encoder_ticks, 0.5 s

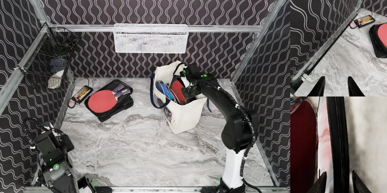R joints 18 117 108 -55 15 -9, 486 -196 162, 48 -12 -87, 33 -90 30, 43. L joints 35 32 37 -44 1 1, 185 429 195, 66 43 -62, 55 -83 0, 39. Camera -119 61 888, 62 -1 -78, 0 -100 1
2249,3376,3279,1420,2220,1942,43,2443,2408,2471,1551,2064,2057,39

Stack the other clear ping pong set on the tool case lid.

2247,3386,3288,1395,2114,1992,10,2443,2408,2471,1551,2064,2057,40
